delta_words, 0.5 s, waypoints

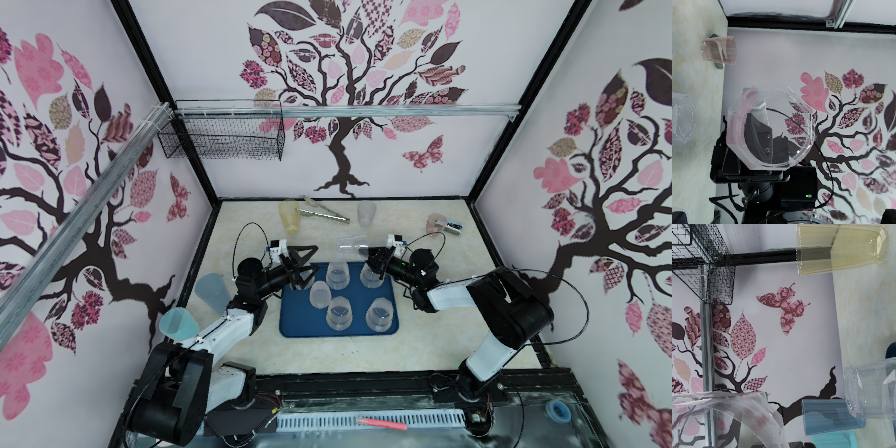R 90 700 479, -85 2 52, -2 100 -6, 10. L -57 653 421, 84 2 55, 0 -100 4, 85. Camera 878, 1 76 65, 100 -1 0

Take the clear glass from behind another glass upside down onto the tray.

R right 1 up 16 near 4 tipaway 3 cw 1 tipleft 2 close 10 L right 1 up 4 near 4 tipaway 1 cw 1 open 1
